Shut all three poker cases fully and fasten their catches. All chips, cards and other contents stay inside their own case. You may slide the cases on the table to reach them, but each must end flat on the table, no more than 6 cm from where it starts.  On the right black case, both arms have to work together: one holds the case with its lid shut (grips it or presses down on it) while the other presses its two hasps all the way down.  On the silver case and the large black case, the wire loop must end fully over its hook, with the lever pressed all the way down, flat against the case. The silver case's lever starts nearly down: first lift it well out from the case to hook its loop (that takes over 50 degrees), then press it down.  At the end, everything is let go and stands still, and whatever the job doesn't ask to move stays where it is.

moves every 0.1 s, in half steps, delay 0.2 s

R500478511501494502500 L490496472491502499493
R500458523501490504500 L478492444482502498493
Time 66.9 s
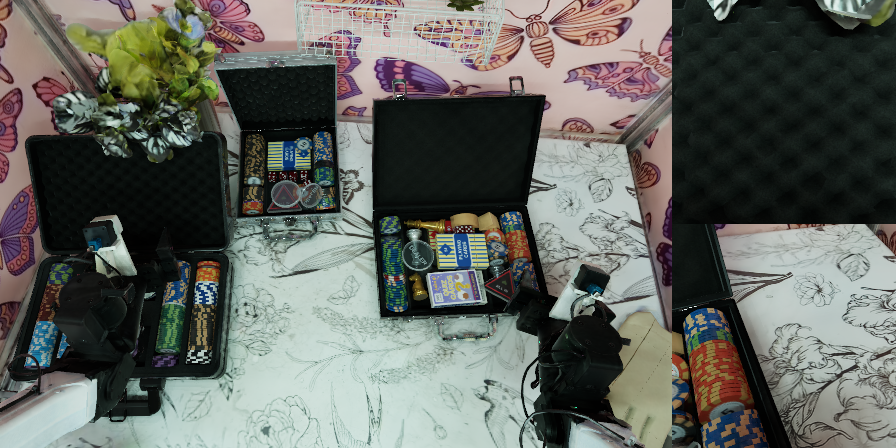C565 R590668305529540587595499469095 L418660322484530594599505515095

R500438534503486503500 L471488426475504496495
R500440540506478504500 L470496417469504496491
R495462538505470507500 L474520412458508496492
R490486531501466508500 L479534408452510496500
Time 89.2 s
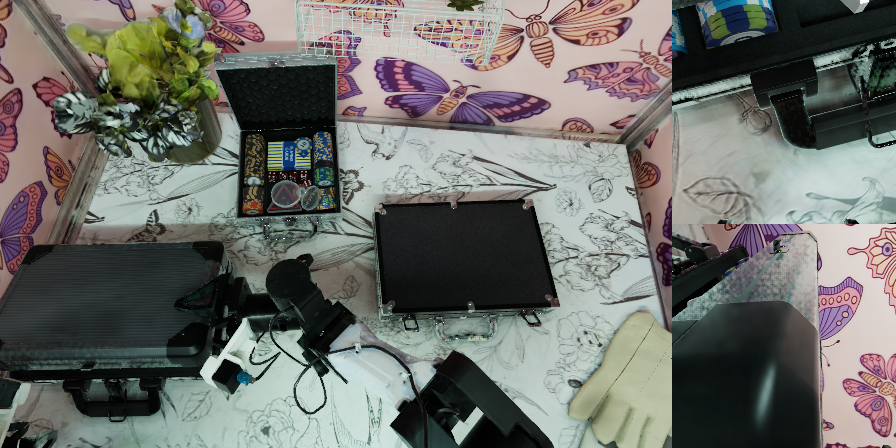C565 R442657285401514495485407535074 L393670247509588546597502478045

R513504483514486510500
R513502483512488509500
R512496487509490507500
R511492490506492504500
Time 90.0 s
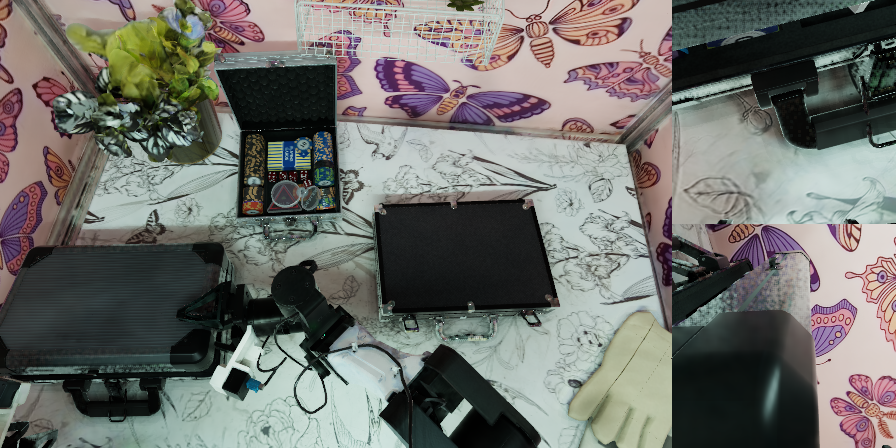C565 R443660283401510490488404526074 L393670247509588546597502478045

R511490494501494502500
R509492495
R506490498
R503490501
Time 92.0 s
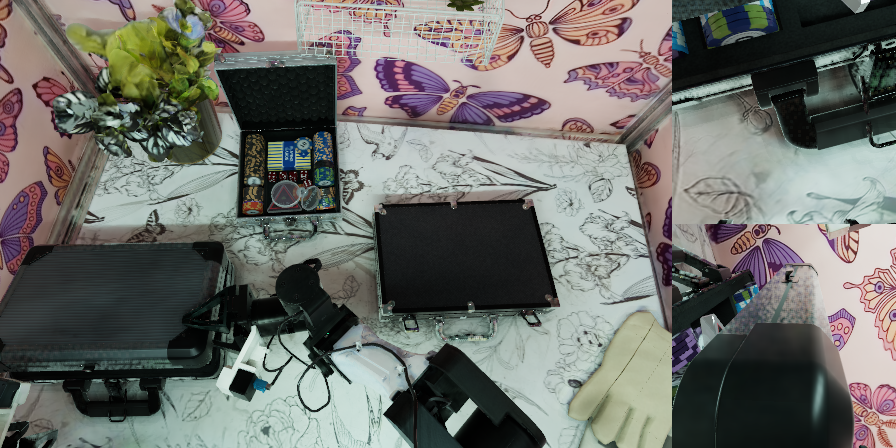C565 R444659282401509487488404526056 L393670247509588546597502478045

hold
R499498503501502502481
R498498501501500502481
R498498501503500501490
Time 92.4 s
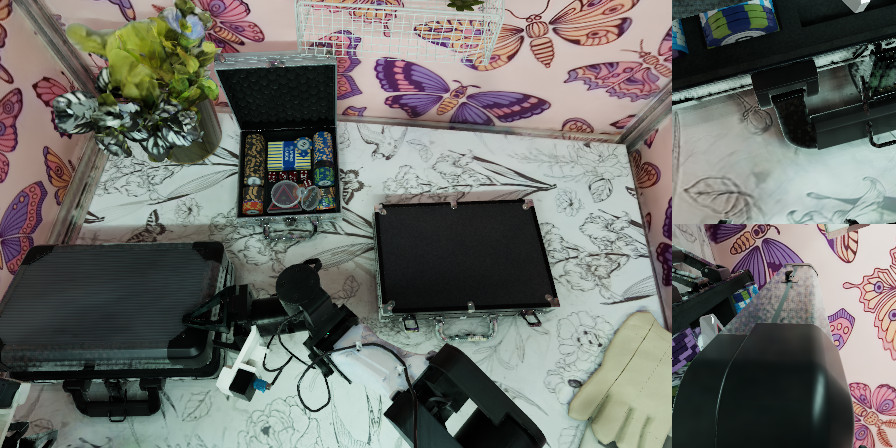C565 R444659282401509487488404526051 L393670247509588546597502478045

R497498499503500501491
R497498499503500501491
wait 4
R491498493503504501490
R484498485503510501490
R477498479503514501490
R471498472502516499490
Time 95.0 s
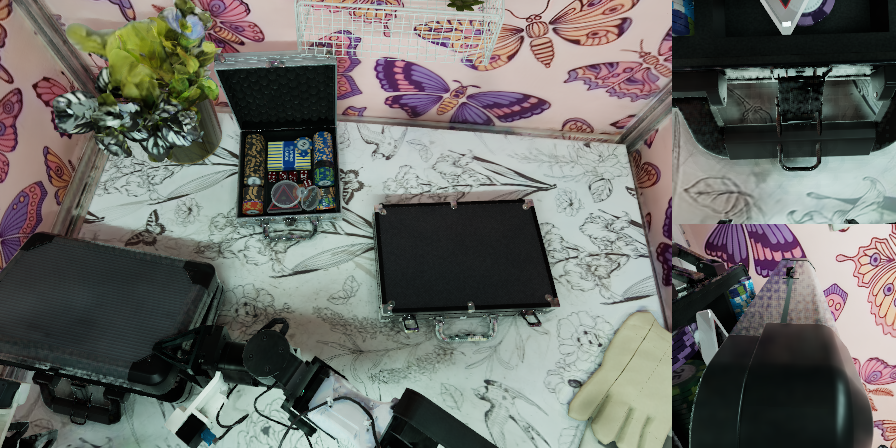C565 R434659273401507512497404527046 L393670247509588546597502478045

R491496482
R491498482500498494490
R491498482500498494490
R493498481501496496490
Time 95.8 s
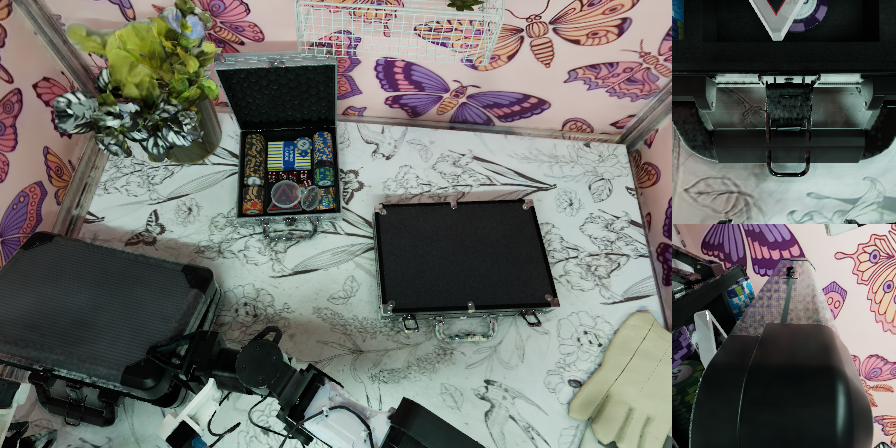C565 R433658272401507515497404528046 L393670247509588546597502478045

R500504494503494497490
R500506494503494497490
R500506494503494497490
R501504497499496498514 L505502513
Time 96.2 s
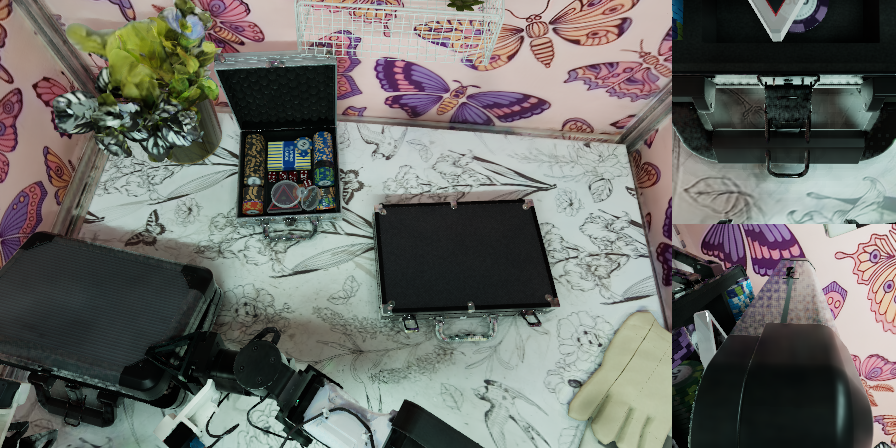C565 R432658271401508515497404528046 L393670247509588546597502478045

R504502501498498501512 L507504525
R505506502506496493520 L506504523
R507514506512496487511 L505504513
R510526509515492477518 L501506504499494498500
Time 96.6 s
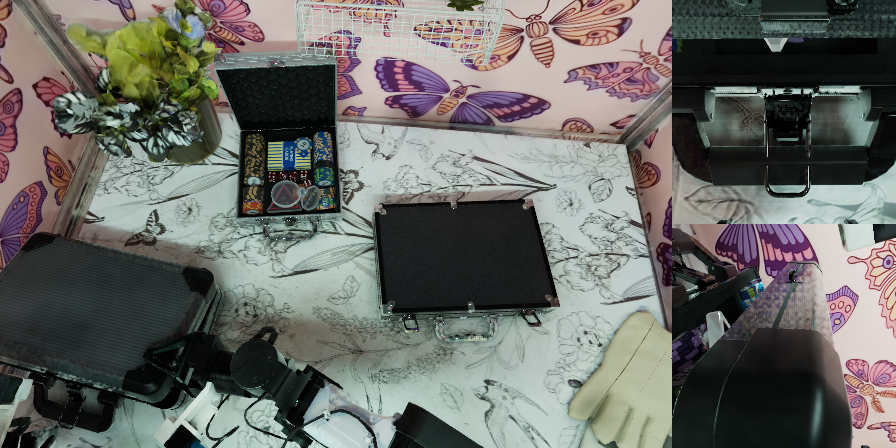C565 R433659270402512514492404526060 L393670249509589546597502476045

R511534513518492472512 L505506502
R528528513514490480509 L505506502
R545522511509488488500 L507506502
R558514508503488497500 L506506500
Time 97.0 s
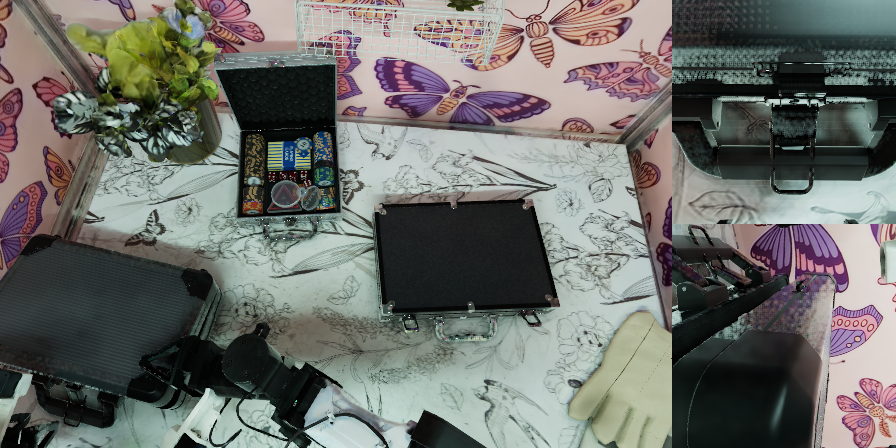C565 R433661267403524508477404515080 L393669250508589546598502478045

R569514509498488501500 L506506500
R565514508495488504500 L504504501
R559526504492488503500
R549540501489490500500
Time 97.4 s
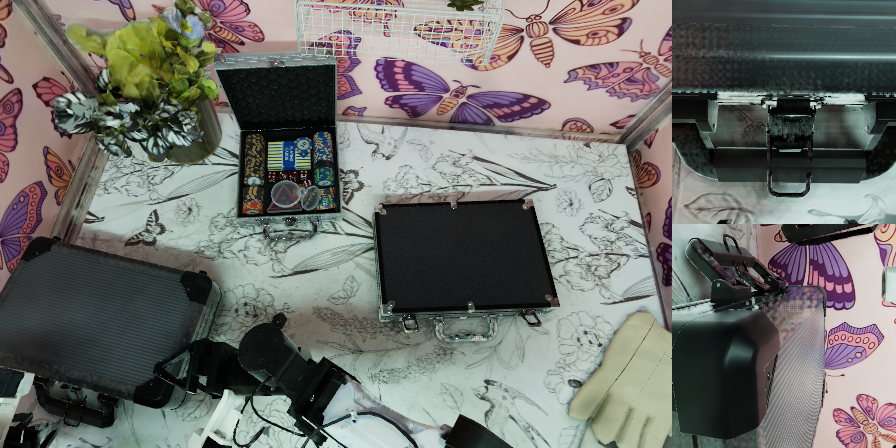C565 R441659266404527501473404507082 L393670250509589546598502478045

R536542504489494498500
R530538506489496498500
R529534509489498498500
R533538509486500497500
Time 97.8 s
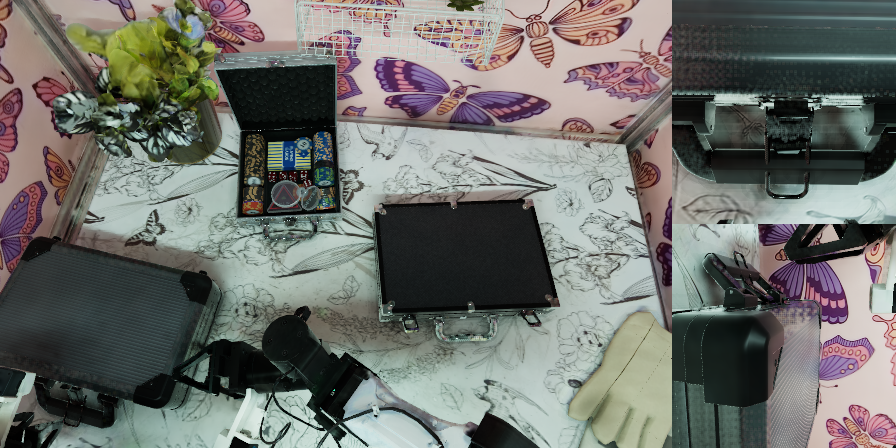C565 R447659264404526494474404503082 L393670250509589546598502478045

R534542511486502497500
R532544512485502495500
R532544512485502495500
R526540514486502497500
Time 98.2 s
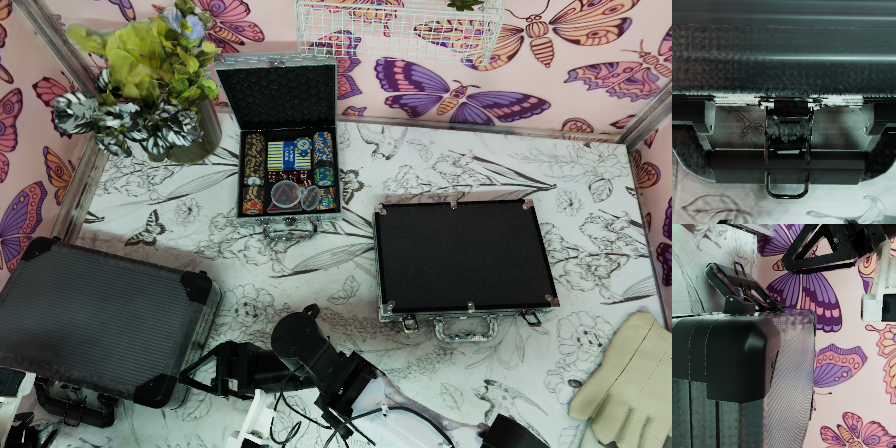C565 R450658263404525491475403502082 L393670250509589546598502478045

R522542513485504495500
R517544513485506495500
R516544513485506495500
R514544516485508495500
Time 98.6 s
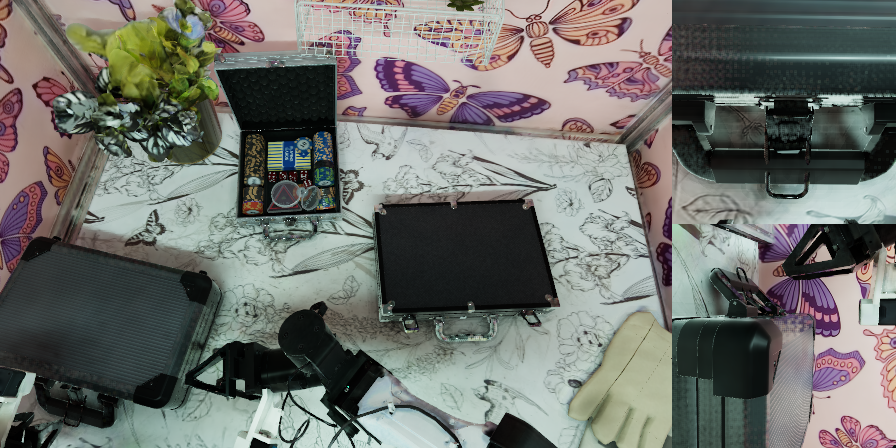C565 R452658263404524489475403501082 L393670250509589546598502478045

R513542519485508495500
R510540516485508495500
R506536511487506494500
R503532503490502495500
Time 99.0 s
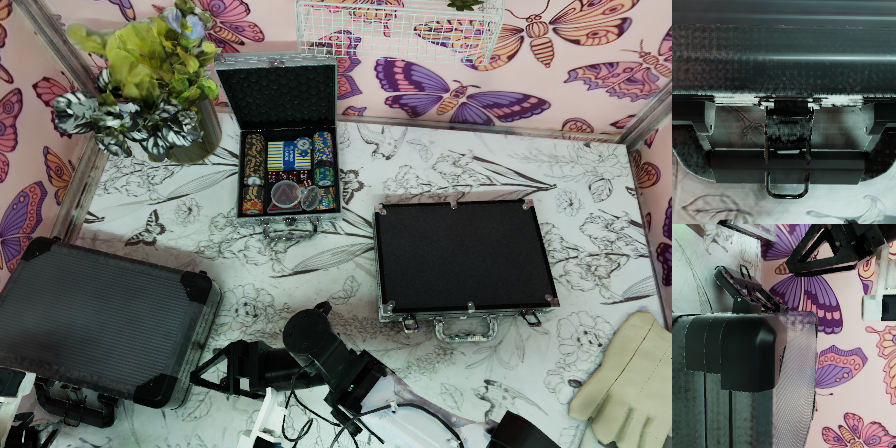C565 R453658264404524489475403503082 L393670250509589546598502478045

R501520502494502496500
R501506502
hold
hold
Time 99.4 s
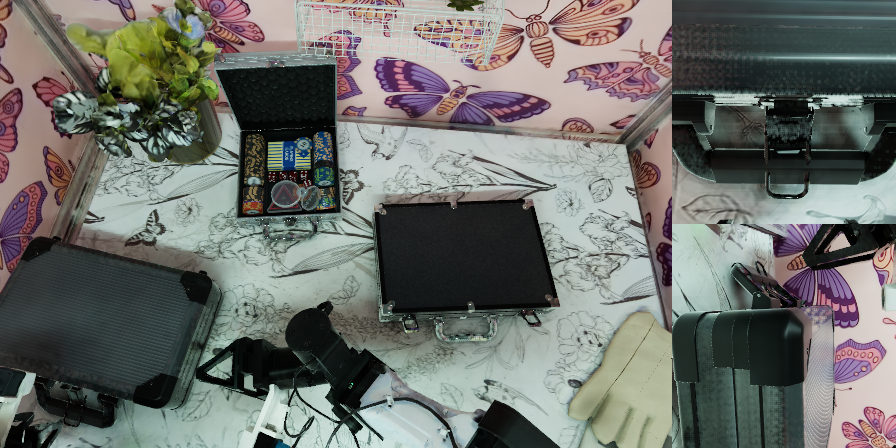C565 R454663264404526490473404508082 L393670250509589546598502478045

hold
L501526496
L499548492500498500500
L497546492
L489540493
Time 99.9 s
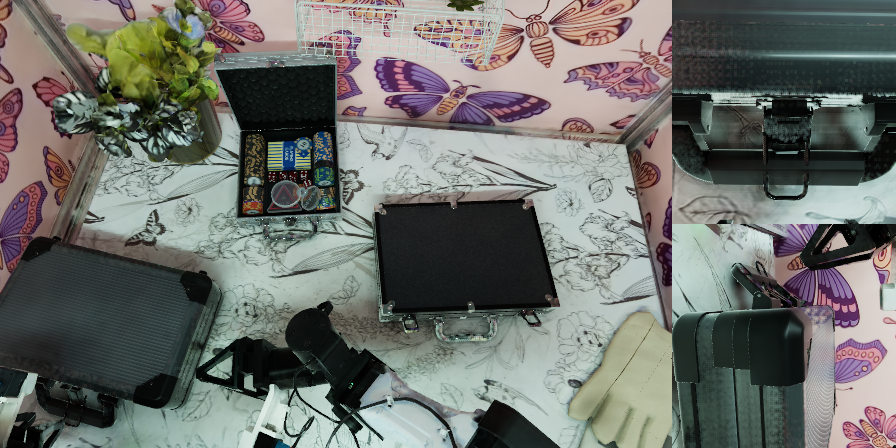C565 R454663264404526490473404508082 L394672250510589545598501478045

L482534496503498508500
L486538497
L487526498
L485520501
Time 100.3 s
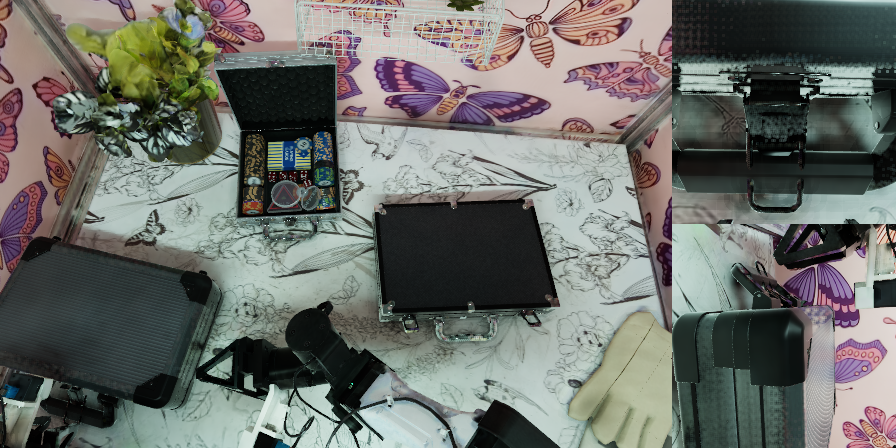C565 R454663264404526490473404508082 L395679249509589545598500479045

L485518501
L490520502
L492512501
L492512501
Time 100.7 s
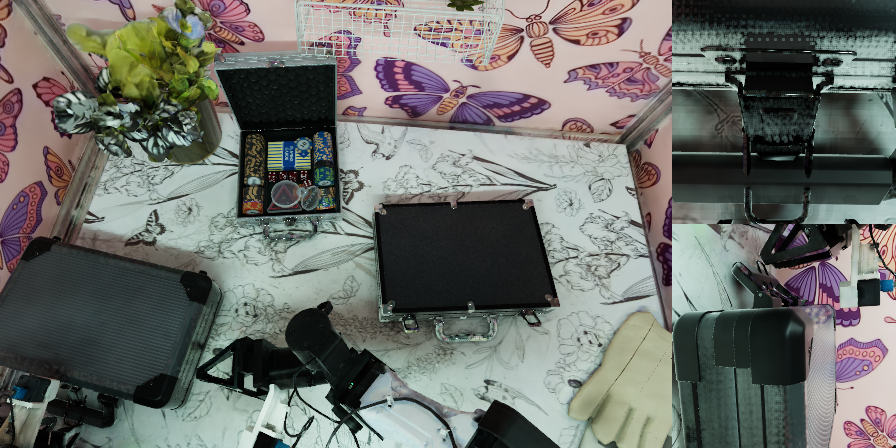C565 R454663265404527490473404508082 L395683249510589545598500479045

L492514503
L496518501
L494514502
L494508502
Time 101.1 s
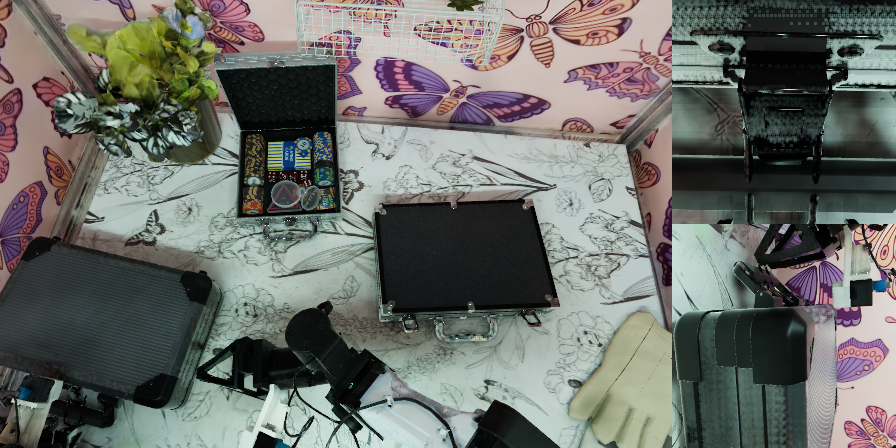C565 R454663265404527490472404508082 L394686249509589546598501479045

L492502503
L496502501
hold
hold
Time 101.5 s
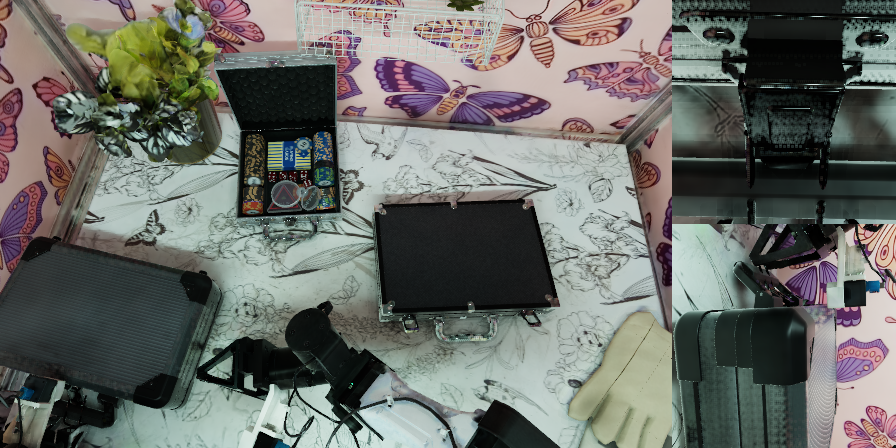C565 R454663265404527490472404508082 L394687249508589546598502479045

hold
L500500500499500498495
L500500500499500498495
L500498500500500500495
